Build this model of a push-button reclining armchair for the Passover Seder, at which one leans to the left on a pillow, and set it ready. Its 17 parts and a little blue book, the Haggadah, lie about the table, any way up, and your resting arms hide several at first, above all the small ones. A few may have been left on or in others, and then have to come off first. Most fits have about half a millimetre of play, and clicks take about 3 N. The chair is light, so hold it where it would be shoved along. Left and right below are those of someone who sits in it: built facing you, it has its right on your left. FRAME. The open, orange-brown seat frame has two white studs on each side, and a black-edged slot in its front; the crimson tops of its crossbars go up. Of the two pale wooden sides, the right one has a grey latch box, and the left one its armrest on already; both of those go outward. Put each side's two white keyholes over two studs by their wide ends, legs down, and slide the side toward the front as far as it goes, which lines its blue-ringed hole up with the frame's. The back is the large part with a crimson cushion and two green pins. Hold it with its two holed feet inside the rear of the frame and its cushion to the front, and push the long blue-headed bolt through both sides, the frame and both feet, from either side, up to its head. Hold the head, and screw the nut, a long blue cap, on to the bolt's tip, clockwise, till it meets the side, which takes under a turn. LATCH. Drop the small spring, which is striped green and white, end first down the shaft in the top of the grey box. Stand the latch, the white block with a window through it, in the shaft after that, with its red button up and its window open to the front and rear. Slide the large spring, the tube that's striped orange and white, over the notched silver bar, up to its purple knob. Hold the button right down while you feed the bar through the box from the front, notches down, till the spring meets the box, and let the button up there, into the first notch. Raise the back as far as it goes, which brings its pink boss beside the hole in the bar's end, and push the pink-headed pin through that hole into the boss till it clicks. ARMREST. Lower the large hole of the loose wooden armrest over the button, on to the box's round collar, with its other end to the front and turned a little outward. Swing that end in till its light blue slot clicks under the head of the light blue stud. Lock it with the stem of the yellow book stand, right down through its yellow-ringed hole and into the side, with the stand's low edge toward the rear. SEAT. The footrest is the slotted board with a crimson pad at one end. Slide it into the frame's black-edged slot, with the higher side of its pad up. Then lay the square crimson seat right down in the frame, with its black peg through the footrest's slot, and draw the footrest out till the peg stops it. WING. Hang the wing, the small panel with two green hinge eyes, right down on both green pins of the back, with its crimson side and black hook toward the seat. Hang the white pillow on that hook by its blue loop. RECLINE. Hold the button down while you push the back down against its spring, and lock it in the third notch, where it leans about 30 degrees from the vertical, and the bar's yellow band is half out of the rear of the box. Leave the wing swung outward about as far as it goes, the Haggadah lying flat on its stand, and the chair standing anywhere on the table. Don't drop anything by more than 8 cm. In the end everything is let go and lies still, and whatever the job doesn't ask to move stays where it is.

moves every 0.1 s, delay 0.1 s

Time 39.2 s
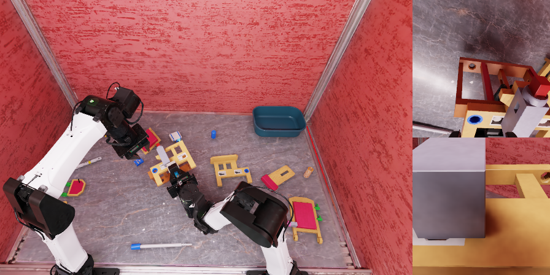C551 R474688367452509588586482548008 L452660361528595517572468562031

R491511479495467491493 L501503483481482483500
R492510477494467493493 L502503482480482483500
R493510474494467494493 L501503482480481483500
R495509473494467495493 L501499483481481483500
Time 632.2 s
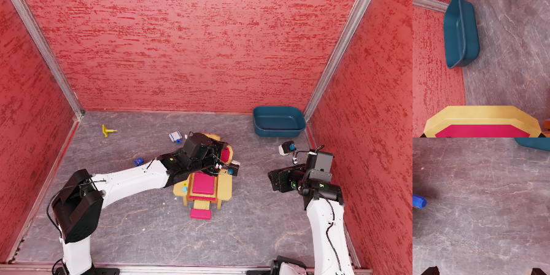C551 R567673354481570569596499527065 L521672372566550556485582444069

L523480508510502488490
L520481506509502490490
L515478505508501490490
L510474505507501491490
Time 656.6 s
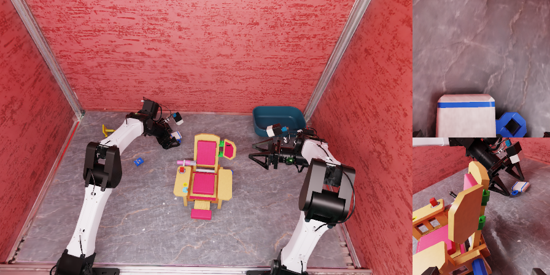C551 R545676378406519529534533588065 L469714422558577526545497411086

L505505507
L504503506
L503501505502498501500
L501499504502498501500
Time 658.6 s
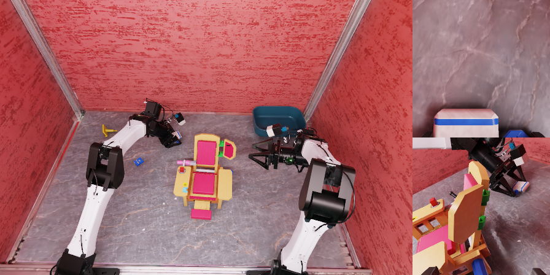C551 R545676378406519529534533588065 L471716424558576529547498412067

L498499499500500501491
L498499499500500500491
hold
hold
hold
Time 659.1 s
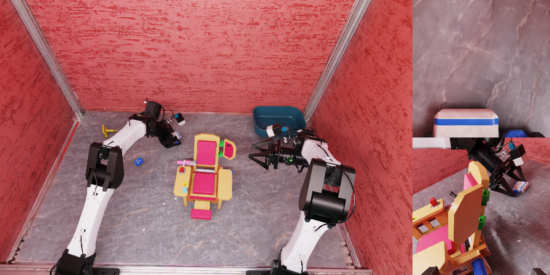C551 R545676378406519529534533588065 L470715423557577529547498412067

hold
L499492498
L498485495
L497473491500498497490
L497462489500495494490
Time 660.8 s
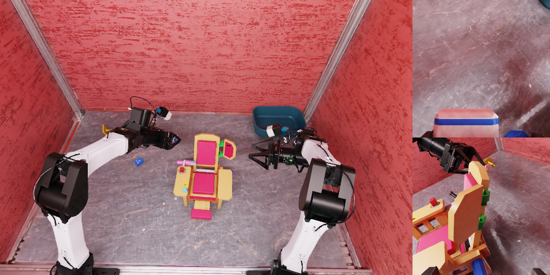C551 R545676378406519529534533588065 L472685398561562549578465448068

L519450496504476476490
L519451496504475476490
L519453495504475476490
L519454495504474475490
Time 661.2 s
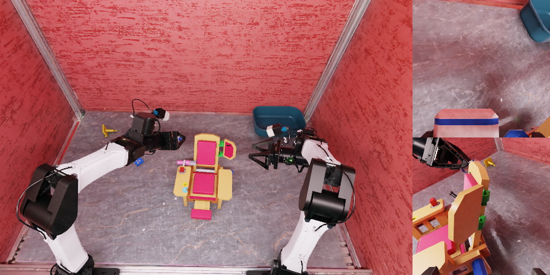C551 R545676378406519529534533588065 L477677391559554560580451466068

L519455494503474475490
L519457494503474475490
L520459493503474475490
L520461492503473475490
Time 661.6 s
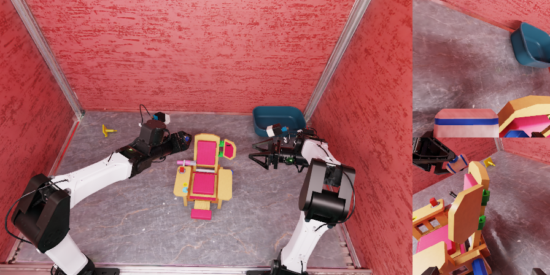C551 R545676378406519529534533588065 L484670384552548571577437486068

L522465491502473474490
L523466490502473474490
L526468491502472474490
L528468492502472474490
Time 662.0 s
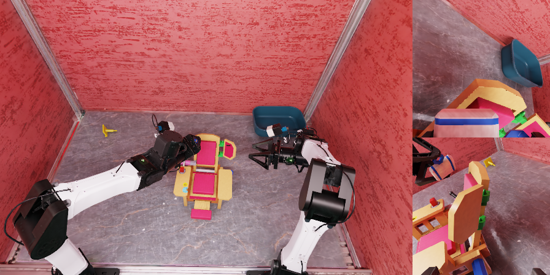C551 R545676378406519529534533588065 L492667378544544578569427502067

L533475495502472474490
L535490497500472476490
L523500501499478482490
L520506504499480484490
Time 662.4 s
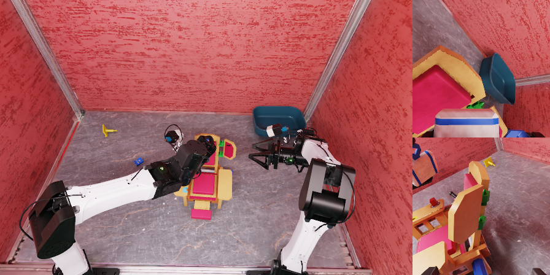C551 R545676378406519529534533588065 L505661371533536587550415517068

L518505506500482485490
L520502508501484485490
L521506506501488488490
L518507506501491490490
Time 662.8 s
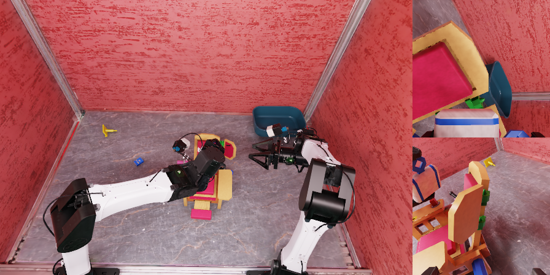C551 R545676378406519529534533588065 L510665370523536591539411526067

L515506509501492491490
L514505509502494492490
L513503507502495493490
L514502506502497494490
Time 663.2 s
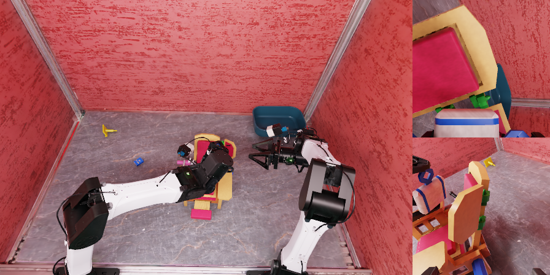C551 R545676378406519529534533588065 L513668371519536591534410529067

L514501507502497494490
L514502508502498494490
L514503508502498495490
L513502507502498495490
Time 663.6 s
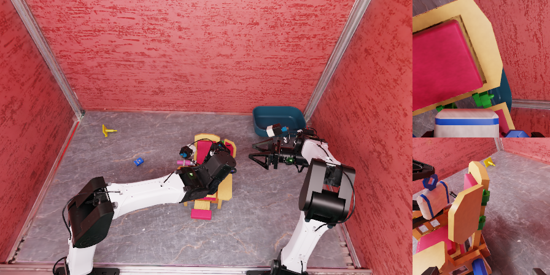C551 R545676378406519529534533588065 L514670371518537591533410530067

L512498507503498495490
L510496506503498495490
L510495505503498494490
L510495505503499494490
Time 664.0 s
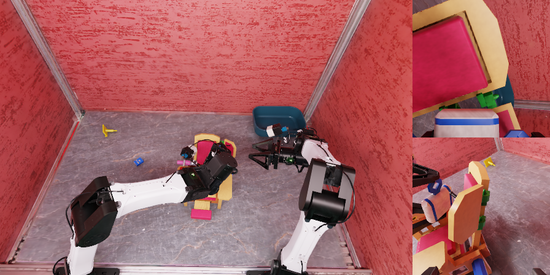C551 R545676378406519529534533588065 L515671372517537591533410530067

L510495505503499494490
L509496504503499495490
L506497503502499497490
L503498502
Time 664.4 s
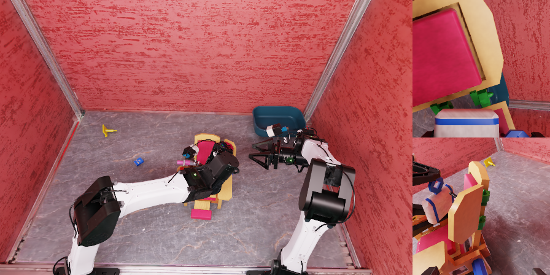C551 R545676378406519529534533588065 L517671373518535592530409528067

hold
hold
hold
hold
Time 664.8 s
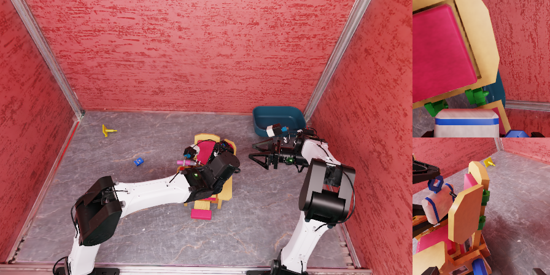C551 R545676378406519529534533588065 L518670373518533593528408528068

hold
L501503502
L503504503
L504505504
L504506504500500500490
L504506505
L504505505501499499490
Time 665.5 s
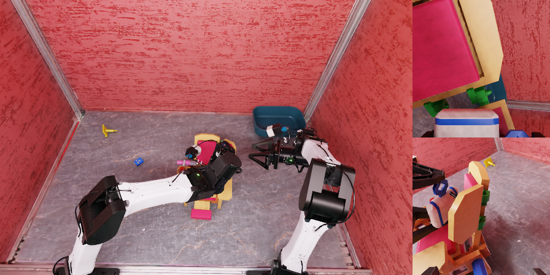C551 R545676378406519529534533588065 L519671374518534593528408528068

L503503504
L501501502
hold
hold
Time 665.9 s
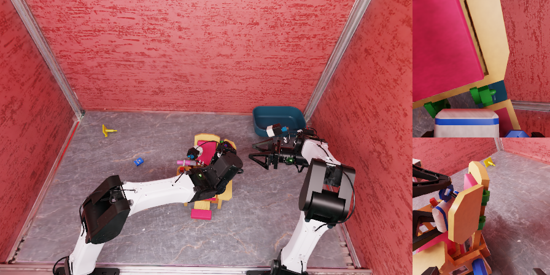C551 R545676378406519529534533588065 L520673375517533593528408528068

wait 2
L501500501
L501501502
L502501502
L502503502
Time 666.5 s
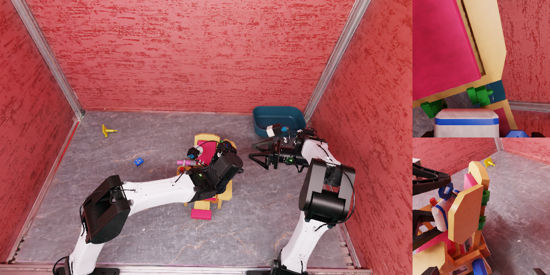C551 R545676378406519529534533588065 L521672375518532593527408527068

L503504502
L502504502
L502503501
L501502501
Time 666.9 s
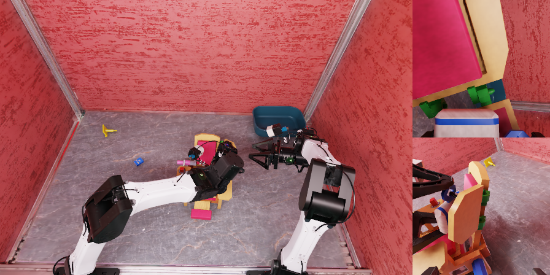C551 R545676378406519529534533588065 L521673375517533593527408527068

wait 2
L501502501
L502503501
L502503502
L502502502
L502502502
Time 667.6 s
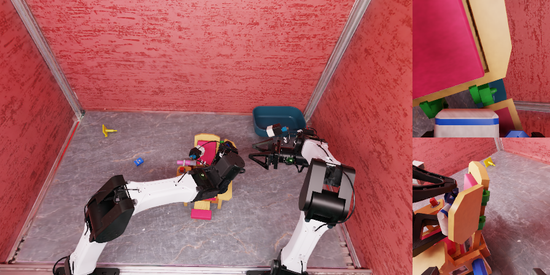C551 R545676378406519529534533588065 L522674376517533593527408527068

L503502502
L502502501
L501501501
hold
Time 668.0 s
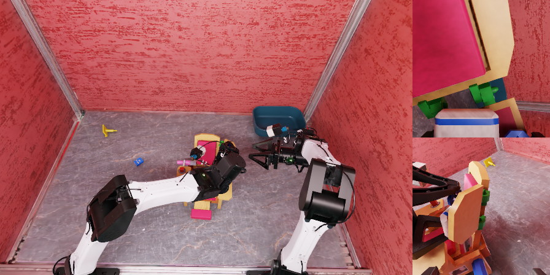C551 R545676378406519529534533588065 L523675376517533593527408527068

hold
hold
L500501500
L500502500
L500503500500499500490
L500504500
L500504500
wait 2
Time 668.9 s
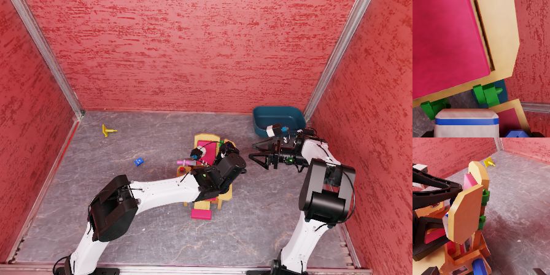C551 R545676378406519529534533588065 L523675376517533593527408527068

hold
L500500500500500500518
L500500500500500500518
L500500500500500500513
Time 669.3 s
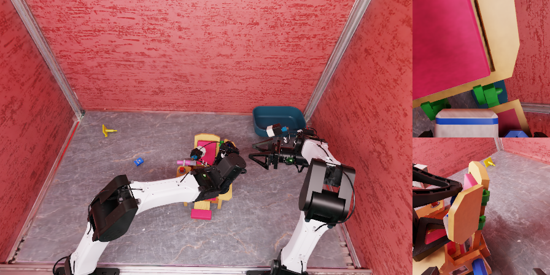C551 R545676378406519529534533588065 L523675376517533593527408527078

hold
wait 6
L499496494
L499491488
L493484479
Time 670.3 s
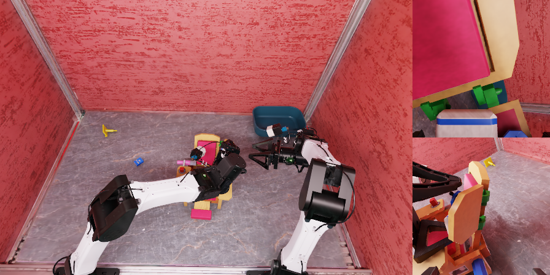C551 R545676378406519529534533588065 L523675376516532593527408527084

L489477471
L478470466499501503500
L468463466499501504500
L467467473499500504500
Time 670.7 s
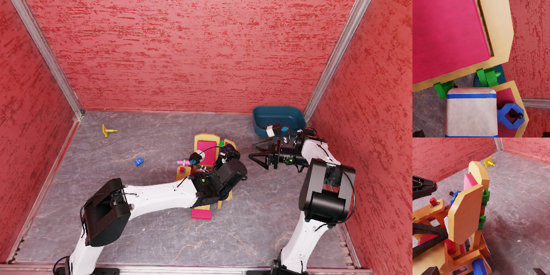C551 R545676378406519529534533588065 L521672369517533593529408528084

L461476478498501505500
L456487482497501507500
L450493482496502510500
L465492487497503508500
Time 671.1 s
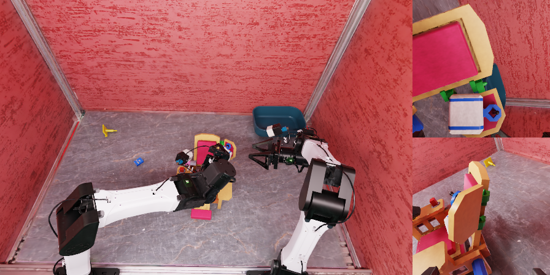C551 R545676378406519529534533588065 L512665363517534593530409528084

L463493492497503507500
L459497495496504508500
L450501494494504510500
L462498495496504508500
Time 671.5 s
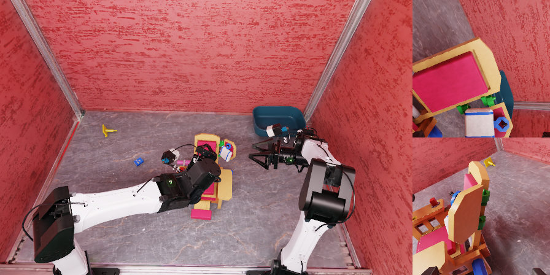C551 R545676378406519529534533588065 L499663361515537592537412530084

L464498496496505508460
L463504496495506510460
L453508498494506511464
L464504497496505509484
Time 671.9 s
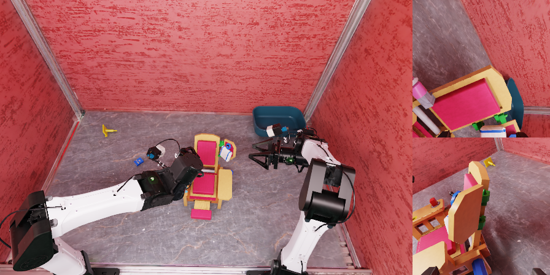C551 R545676378406519529534533588065 L487662363513541590543415532042

L466504498496506509492
L466507499495508509500
L456511501494507511500
L467506499495506508500
